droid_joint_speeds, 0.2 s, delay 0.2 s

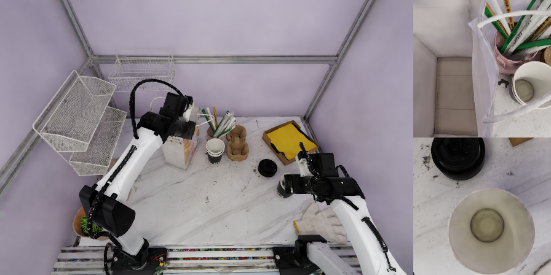R joints -1 52 50 -58 -1 -1, 227 -297 168, 49 1 -87, 2 -100 0, 92. L joints -26 95 104 -57 -3 -2, 401 125 291, 61 -24 -76, -37 -93 0, 41. Camera -119 58 876, 63 -1 -78, -1 -100 0

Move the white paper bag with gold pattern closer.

[0.00, 0.00, 0.00, 0.00, 0.00, 0.00, 0.00, -0.02, 0.05, -0.09, 0.13, -0.03, -0.02, 0.65]
